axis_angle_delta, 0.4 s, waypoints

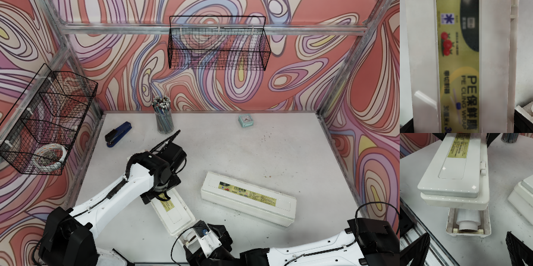R 91 61 129, 66 54 -53, 64 -77 2, 93. L 255 203 133, 27 19 -94, 57 -82 1, 88. Camera -114 56 880, 64 0 -77, 0 -100 0

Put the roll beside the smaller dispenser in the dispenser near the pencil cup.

right position: 0.0 0.0 0.0; rotation: 0.64 0.55 -0.54 0.1; gripper: 9.4
left position: -0.5 -1.7 -3.1; rotation: 0.14 -0.17 0.98 4.0; gripper: 7.6
